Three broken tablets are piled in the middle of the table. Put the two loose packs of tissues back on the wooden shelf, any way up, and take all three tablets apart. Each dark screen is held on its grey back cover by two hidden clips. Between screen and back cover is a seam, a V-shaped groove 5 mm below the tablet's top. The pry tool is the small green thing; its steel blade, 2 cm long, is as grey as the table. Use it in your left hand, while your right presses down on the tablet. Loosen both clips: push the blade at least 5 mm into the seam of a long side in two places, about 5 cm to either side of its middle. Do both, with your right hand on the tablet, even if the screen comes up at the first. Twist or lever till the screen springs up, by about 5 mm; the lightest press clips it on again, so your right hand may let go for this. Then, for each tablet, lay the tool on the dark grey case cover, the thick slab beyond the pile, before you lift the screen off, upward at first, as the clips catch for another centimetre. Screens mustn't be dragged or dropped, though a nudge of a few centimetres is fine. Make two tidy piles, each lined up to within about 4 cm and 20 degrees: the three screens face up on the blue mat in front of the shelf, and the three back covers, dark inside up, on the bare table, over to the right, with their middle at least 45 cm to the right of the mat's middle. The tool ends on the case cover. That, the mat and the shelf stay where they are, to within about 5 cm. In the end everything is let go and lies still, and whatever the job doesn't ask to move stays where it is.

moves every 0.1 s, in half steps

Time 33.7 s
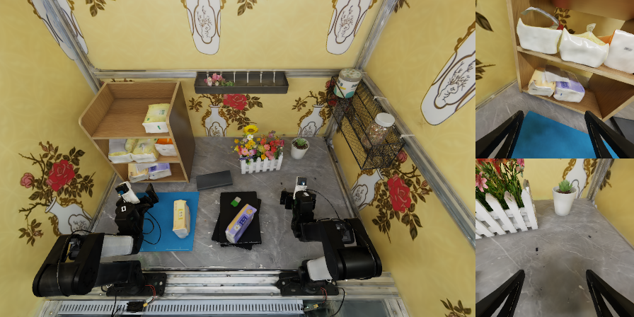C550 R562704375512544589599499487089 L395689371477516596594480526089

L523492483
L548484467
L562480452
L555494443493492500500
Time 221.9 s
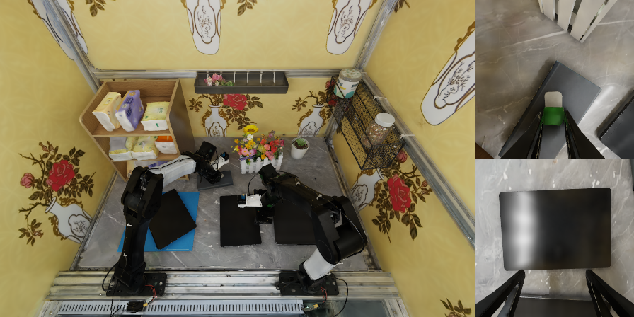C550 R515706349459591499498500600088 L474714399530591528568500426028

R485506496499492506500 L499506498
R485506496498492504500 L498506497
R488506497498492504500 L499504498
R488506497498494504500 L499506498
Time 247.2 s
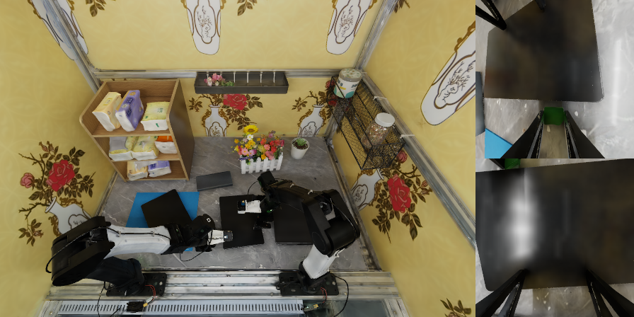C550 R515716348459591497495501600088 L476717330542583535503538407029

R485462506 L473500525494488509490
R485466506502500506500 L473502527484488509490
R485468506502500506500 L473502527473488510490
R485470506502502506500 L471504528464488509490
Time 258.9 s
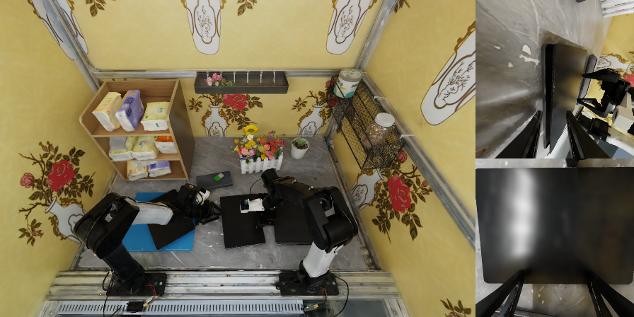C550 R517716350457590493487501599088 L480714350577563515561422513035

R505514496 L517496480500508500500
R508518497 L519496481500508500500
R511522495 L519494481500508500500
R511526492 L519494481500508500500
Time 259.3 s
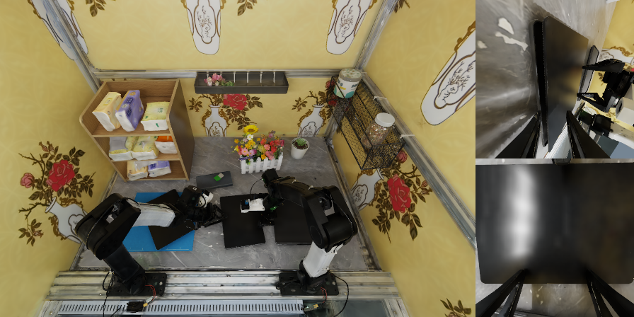C550 R518716350457590494487501599088 L483714347577563511562422511035

R509522488 L523492491
R508520487 L528492497
R508520487 L526486505503500488500
R509522486 L522482513503498478500
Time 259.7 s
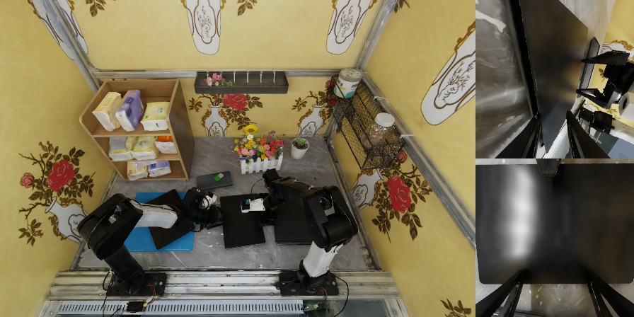C550 R518716350456590494487500599088 L486714344578562508562422508035

R508520487 L515474517506496464487
R508520487 L514464512507498452487
R509520488498500494500 L515450514510498443493
R512520489497502492500 L522434516514500438500
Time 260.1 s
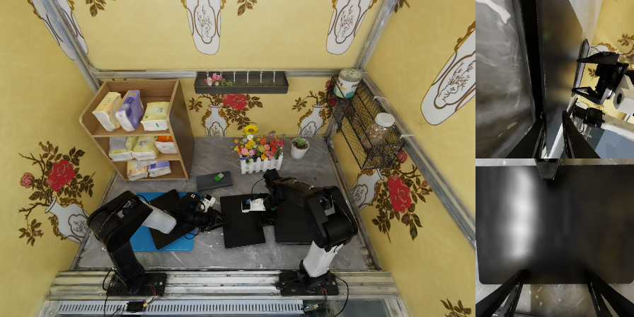C550 R518716350455589494487500599088 L486715343587548510547412510023

R520492493497502492500 L520440517514502448477
R529464496497500492500 L519446519515502459477
R529460499500500493500 L517448520515502469491
R523460501497512492460 L509460518507498480492
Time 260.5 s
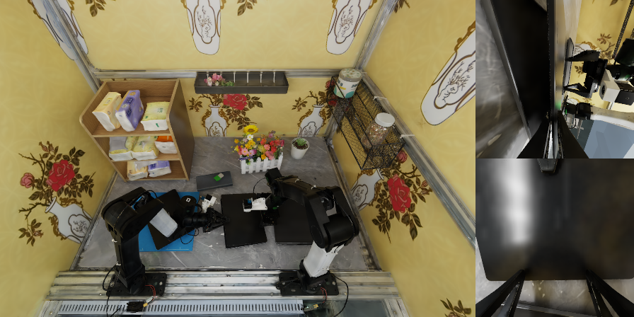C550 R520715350457590493488502599079 L488712344594534510533406506008

R516464501496526491460 L503470515505498486492
R512468506493538490461 L501474514505498489493
R509470508490548490481 L501478514504498492493
R509474508489552488490 L501466514502498493493
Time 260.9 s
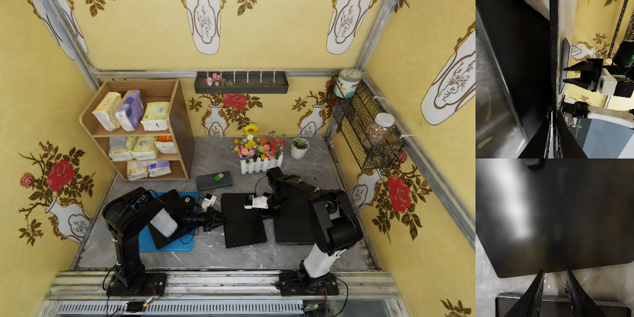C550 R522713350460591495504507600031 L489710344595531510530405505008

R509476508489554488500 L499456513504498495493
R510476507489556488500 L491446512
R508478507489554488500 L484438509
R505478504490550490500 L469448505
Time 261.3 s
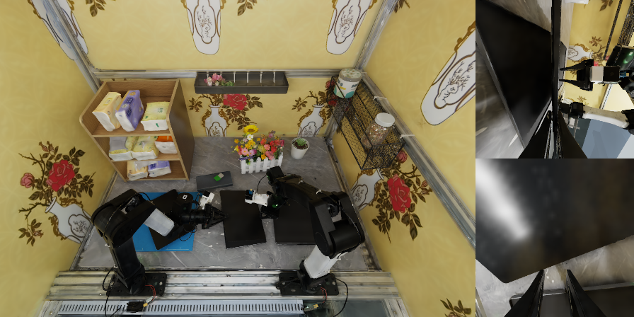C550 R524712351464593498529513595030 L487705345595530513529405507007

R505480504491544492500 L466460498
R504478505494538492500 L467470492503504498494
R502480503495530494500 L476474491505506496494
R502478506495534494500 L488472491509508496494
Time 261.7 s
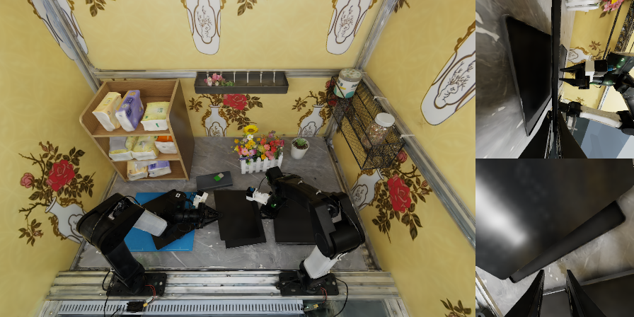C550 R525713350468595499546517587030 L481704345594532514530405511007

R503476508494542492500 L498470494511508495494
R504476509495548489500 L505470496512508493494
R504474512495550489500 L506470498512508493494
R505472514495552489500 L504468499512506493494
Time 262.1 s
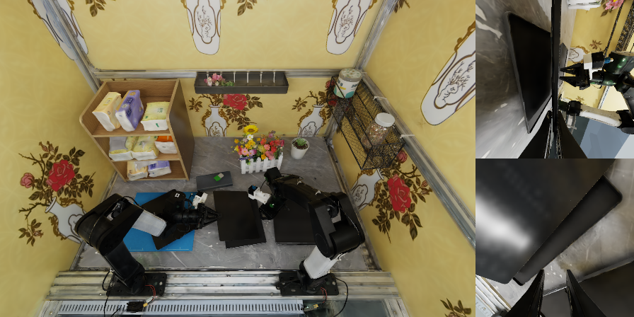C550 R526713350472596498561519577030 L481704345594532513531406512007

R505470516495554489500 L506468501512506493494
R505472516495556489500 L506472501512506493494
R505474514493556488500 L504480502509504496494
R507476512492554489500 L502488503506502498494
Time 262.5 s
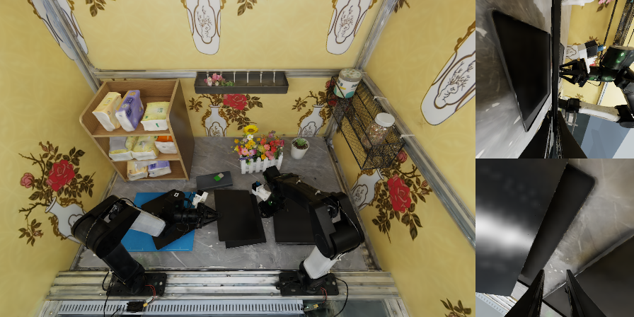C550 R527712350478597499581519555030 L481701344595530511529405507007

R507478512492554489500 L502490506
R507480512491554487500 L502492506
R507484510489554485500 L502496506
R509486508489554485500 L502498503
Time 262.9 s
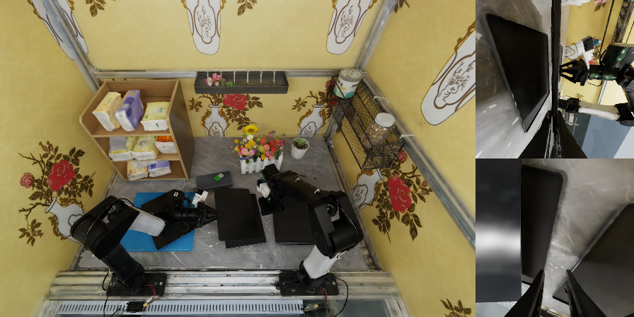C550 R528711351482598498593517532030 L481700344595529511528404505007

R508486507489556485500
R506486508493540490500
R503486508497526492500
R500486507501514494500
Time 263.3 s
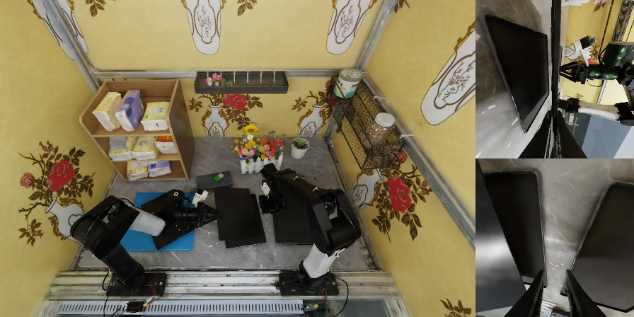C550 R529711351486599496598515514030 L481700344595529511528404505007

R500486507502508496500
R500486510505504496500
R497486510505504496500
R497486510
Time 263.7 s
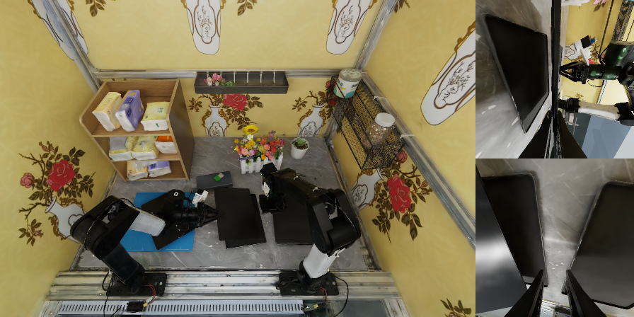C550 R529710352487599496598514512030 L481700344595529511528404505007

R499490506
R501494502
R503496500
hold
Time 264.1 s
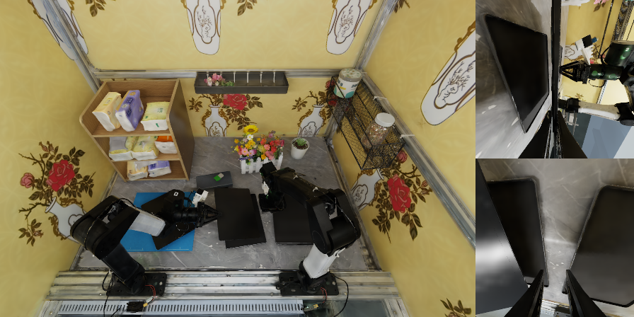C550 R529709352487599497599513511030 L481700344595529511528404505007

hold
hold
hold
hold
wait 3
